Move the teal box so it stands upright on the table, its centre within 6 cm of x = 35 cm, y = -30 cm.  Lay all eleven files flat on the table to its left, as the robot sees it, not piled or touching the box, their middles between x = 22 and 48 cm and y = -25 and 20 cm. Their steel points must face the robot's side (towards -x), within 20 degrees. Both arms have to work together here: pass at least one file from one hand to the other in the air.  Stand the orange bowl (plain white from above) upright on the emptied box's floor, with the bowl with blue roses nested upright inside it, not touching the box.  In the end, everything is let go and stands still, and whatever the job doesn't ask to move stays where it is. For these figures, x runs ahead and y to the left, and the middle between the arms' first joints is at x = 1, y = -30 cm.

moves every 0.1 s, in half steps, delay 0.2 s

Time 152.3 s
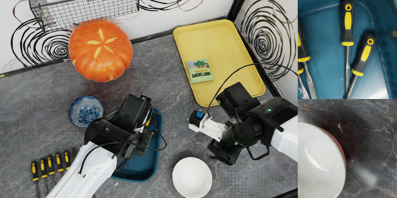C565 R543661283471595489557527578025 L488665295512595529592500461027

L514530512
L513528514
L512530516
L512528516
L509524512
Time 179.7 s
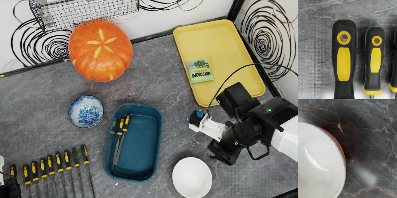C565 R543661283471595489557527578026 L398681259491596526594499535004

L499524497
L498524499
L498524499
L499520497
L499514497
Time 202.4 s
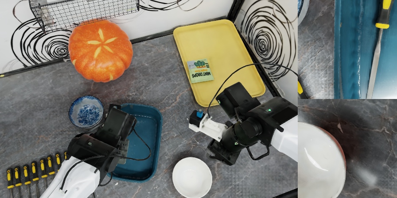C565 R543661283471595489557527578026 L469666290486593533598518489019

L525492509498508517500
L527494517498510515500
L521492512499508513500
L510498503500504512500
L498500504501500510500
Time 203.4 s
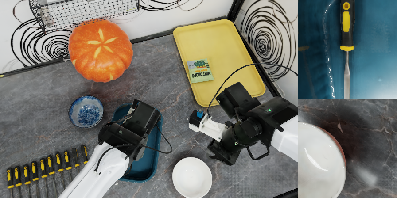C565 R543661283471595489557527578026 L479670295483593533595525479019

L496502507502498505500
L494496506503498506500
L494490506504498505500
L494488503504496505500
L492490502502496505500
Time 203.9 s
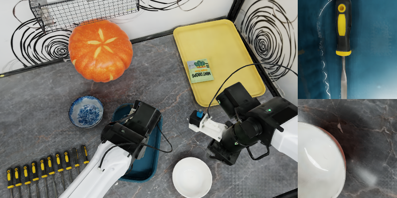C565 R543661283471595489557527578026 L479673296483593532594525478019

L493490501502496505500
L493490501
L496490500
L497492501
L500494500
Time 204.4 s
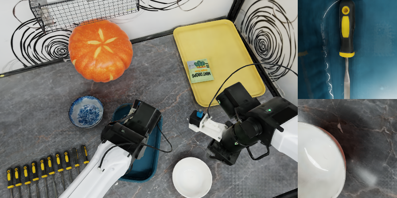C565 R543661283471595489557527578026 L479672296481592533594527479019

hold
hold
hold
hold
hold
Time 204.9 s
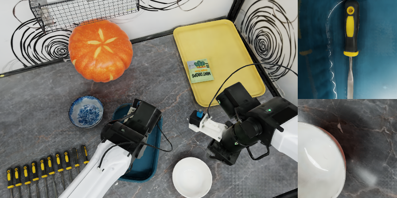C565 R543661283471595489557527578026 L478671296480592533594528480019

L502518505499504493494
L500532509498506487494
L500538509497506485500
L498542508495506488500
L502540508496506491500
L505538507497508494500
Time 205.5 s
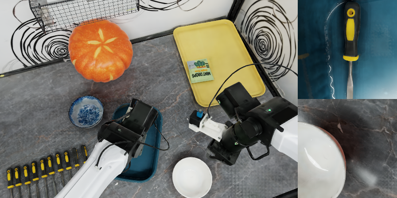C565 R543661283471595489557527578026 L477674297483593533595524480014

L503536504498506495500
L500532504497506496500
L500530504497506496500
L499532506497504496500
L501526503497504496500
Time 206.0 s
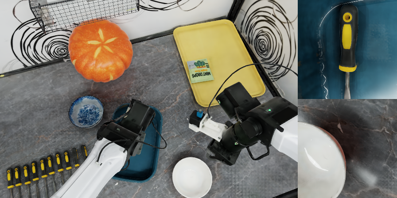C565 R543661283471595489557527578026 L477678299485593533595522479014

L500520500497504496500
L501516498497504496500
L499514497497504496500
L499514497497504496500
L500514496497504496500
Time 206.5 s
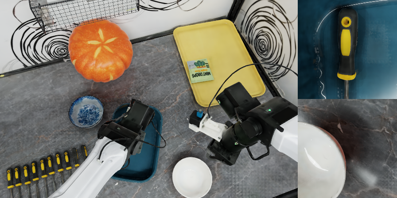C565 R543661283471595489557527578026 L477680300485593533595522480014

L500512496
L501508498
hold
hold
hold
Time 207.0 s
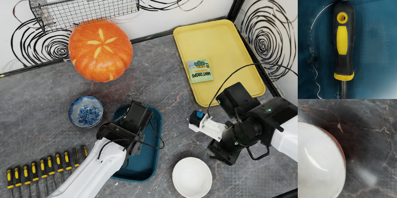C565 R543661283471595489557527578026 L477682299487594532595520478014

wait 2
L498508504
L496516507
L494524511
L494530511
L496528511
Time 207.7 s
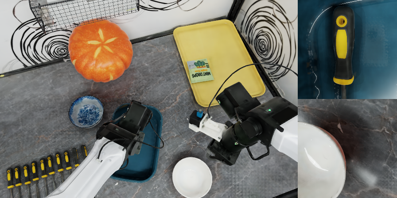C565 R543661283471595489557527578026 L477683300488594533595520478014

L499526511
L500516509
L502512505
L500512500
L500512500
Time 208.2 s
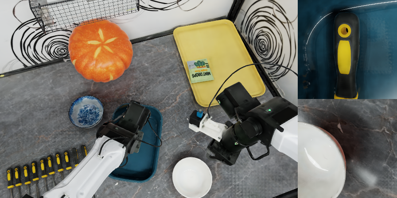C565 R543661283471595489557527578026 L476687302488594533595520478014

L499512497
L499512497
L499512497
L499512497
L499512497497500501486
L499512497497500501486
L498504492
L499496490
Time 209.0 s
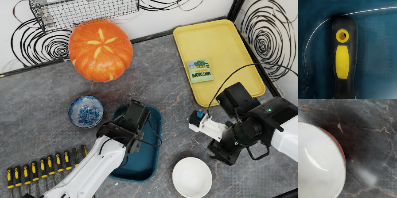C565 R543661283471595489557527578026 L477687303489593534596520478005

L502474485
L504452477
L511414476494500490496
L515374476493500476496
L521348482494500465496
L519358495503498470496
L517358498504498468496
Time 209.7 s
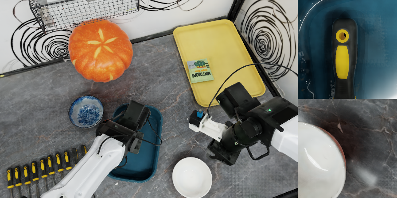C565 R543661283471595489557527578026 L477683299492596527596515476005

L514398492503498479496
L512420491502498483496
L508432493506498489496
L508432498509498491496
L505430503511498492496
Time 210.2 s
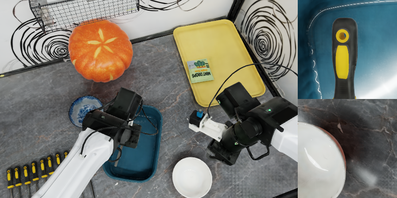C565 R543661283471595489557527578026 L479672299504597523597502476005

L506430506513498493496
L505434507513498493496
L506450506512498495496
L504474502506498497496
hold
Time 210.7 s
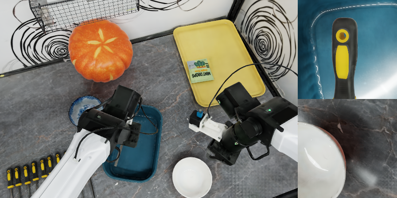C565 R543661283471595489557527578026 L480666299506596526597500477005

L501510498
L501510498
L501510498
L501510498
L501510498
L501510498
L498510499
L498510499
L498510499
L501508498
L500508500
L500506500
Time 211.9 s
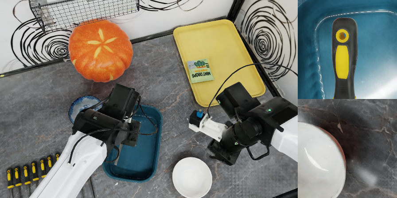C565 R543661283471595489557527578026 L480663299507596529597500478005

L500506500
L502506501
L501504503
hold
hold
hold
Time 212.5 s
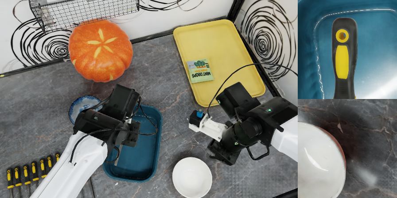C565 R543661283471595489557527578026 L480664299507596528597500478005

hold
R495516497 L478498490500494500496
R490532492 L454498479500488500496
R486548488 L430494466500482500496
R482556488 L414472469505478498496
R480556496 L413454475514476496496
R478556499 L419452478515476497496
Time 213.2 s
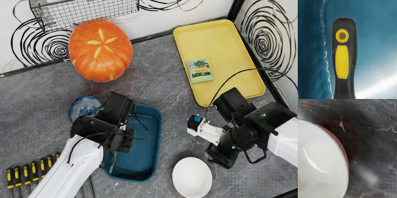C565 R543664281472595488556527578026 L475670294504597523598501480005

R477556504 L418464475513474498496
R477554504 L419474473510474499496
R481544505 L415480471509476500496
R485534506 L413482471509480500496
R489520508 L415482471511484501496
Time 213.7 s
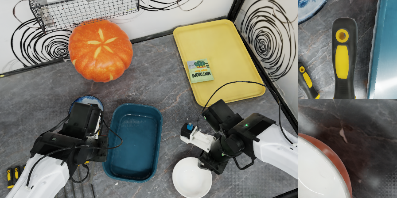C565 R539676278472595486556528578026 L457667287501597525600499497005

R493514505 L417486472511486501496
R496510503 L420490472511490501496
R500510500 L421492473509492500496
R502510496 L421492473509494500496
R502510496 L421492473509496500496
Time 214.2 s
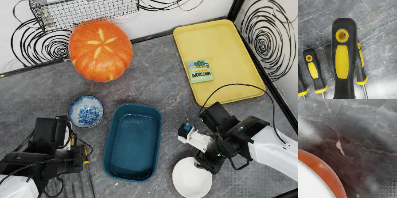C565 R537678280470595489557527578026 L440669279497597525599500510005

R502508496 L424494472509496500496
R501504498 L425496470509496500496
R500502500501502498474 L427496471508496502496
R500500500501500498474 L425496470508496502496
R500500500501500498490 L424496472510498503496
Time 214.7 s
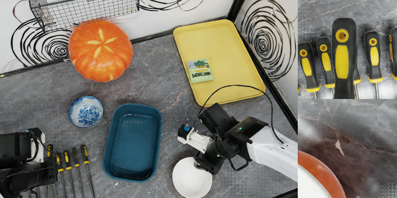C565 R537679279471595488557527577017 L423672271495597525598500519005

L424496472510498503496
R504472502 L424496472510498503496
R502444501 L426496473510498503496
R501414503 L435496478508498502496
R496392503 L444494481508500502496
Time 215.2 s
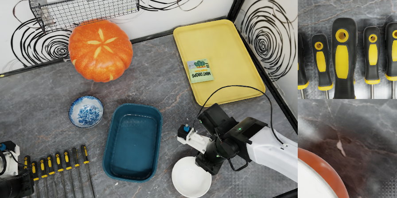C565 R538679279472595488558526577004 L407676263493597525596500527005

R495382497499500506496 L450496484508502502496
R499414490497500505496 L469496490506504501496
R502420483494500503496 L460504482504502500496
R505422482494500503496 L453508478503500499496
R500426488495500504496 L454508479
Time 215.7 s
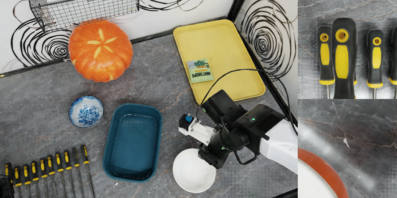C565 R537664281473596491558524578004 L396676259491596527595500530005

R498444492499500506496 L461516483502500501496
R499464490497498505496 L473518492504502500496
R500474488 L473520494
R497472494499500506496 L477518492
R495472497501500507496 L488516498
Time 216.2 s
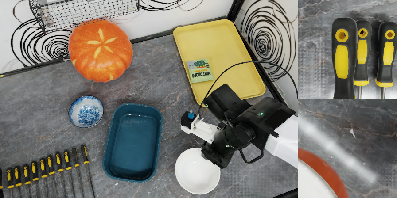C565 R538657280474596489558525577004 L388680255491596527594500533005

R494472499502500508496 L495514502
R492476498502500508496 L498516504
R493482496501500507496 L496516503
R496490495 L496516503
R496498498 L496514500
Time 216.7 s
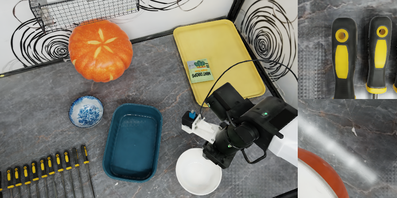C565 R538655280473596490558524578004 L386684254491596527594499533005

L497512501
L497506501
hold
hold
hold
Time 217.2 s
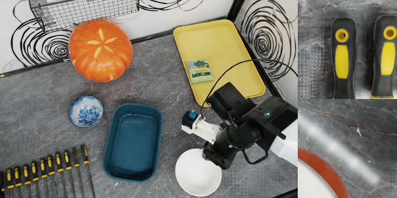C565 R537654279472595489558526577004 L386687254491596527594499533005

hold
hold
hold
hold
hold
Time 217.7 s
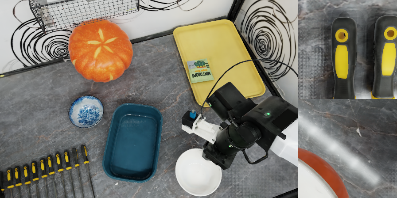C565 R537654279472595489558527577004 L386687254491596528595499533005

R480500512 L500496500499498502514
R462502523 L498496499499498502510
R441500536 L498466499499498502507
R430502544 L498436499
R447502535501504503496 L497434501
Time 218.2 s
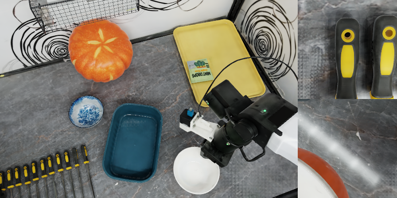C565 R535653281472595488557527578004 L386687254492596528595499532015

R453502531501506503496 L499416511
R455502528500506500496 L510416510
R447502530 L517408511
R458504522 L515430506
R453504527 L527442517496496495500
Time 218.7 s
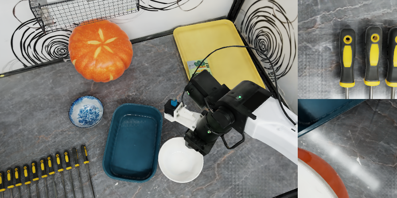C565 R526653287471595488557527577004 L385677255491595529595499532015

R442504534498506499496 L542454528492496489500
R450504529 L536462527494496490500
R447508530 L536472538494496490500
R445506529 L546488541492494486500
R428504540498504499496 L555492553490494485500
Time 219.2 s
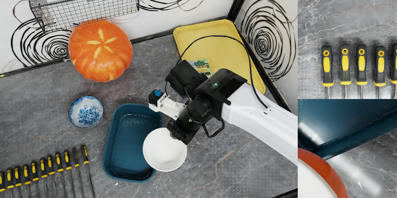C565 R516653294470595488558527577004 L390664263493595531595497530015

R424506543 L561486563493496484500
R429512538496506498496 L558484564494494485505
R432514536495506497496 L557486563494492485505
R443532528495506497496 L559486562493492484500
R453548520495506497496 L559488562493494484500
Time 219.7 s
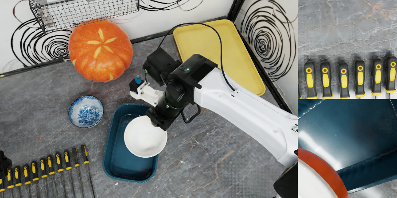C565 R502653303469594489558528577004 L400662275500596528595492529017

R472544505496504495496 L559486562493494484500
R480528503 L560488561493494484500
R482510504 L563488560493494484505
R484504505 L563490560491494484505
R484504505 L561490559490494485500
